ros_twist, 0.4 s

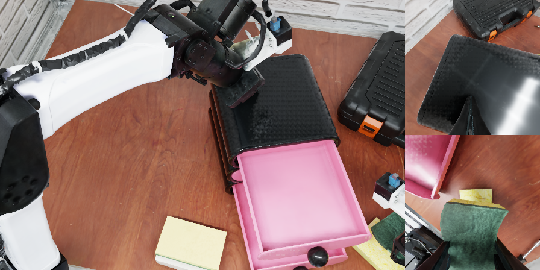R 169 -281 92, 10 13 -99, 75 -66 -1, 53. L 368 16 201, 37 -50 -79, -80 -60 0, 0. Camera -101 24 766, 53 9 -84, 18 -98 1

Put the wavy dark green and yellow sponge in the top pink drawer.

right_twist: {linear: {x: 0.061, y: 0.014, z: 0.176}, angular: {x: 0.01, y: -0.02, z: 0.63}}
right_gripper: {position: 0.014}
left_twist: {linear: {x: 0.001, y: 0.000, z: 0.000}, angular: {x: 0.00, y: 0.00, z: 0.00}}
left_gripper: {position: 0.000}
